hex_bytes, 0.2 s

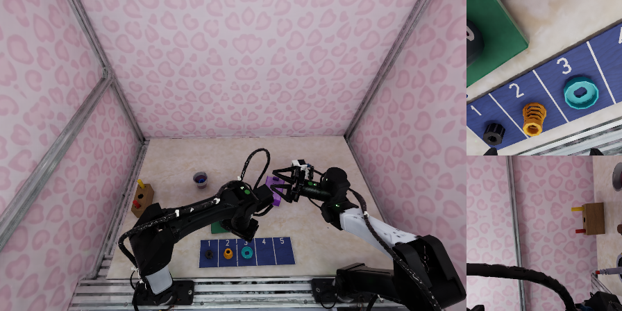R 139 626 410, -94 4 33, 2 100 -6, 79. L 13 760 278, -4 100 -3, 88 2 -48, 63. Camera 884, -1 77 64, 100 1 0

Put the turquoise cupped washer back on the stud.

80080080080080080020E7A989890E8037FD811573
